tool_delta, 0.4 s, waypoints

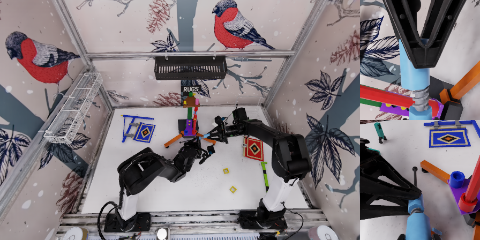R 152 718 499, -91 41 5, 9 9 99, 20. L 91 741 489, 40 17 90, 36 88 -32, 16. Camera 876, -1 76 65, 100 1 0

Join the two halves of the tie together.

R498492510503500563480 L505500499500503499484
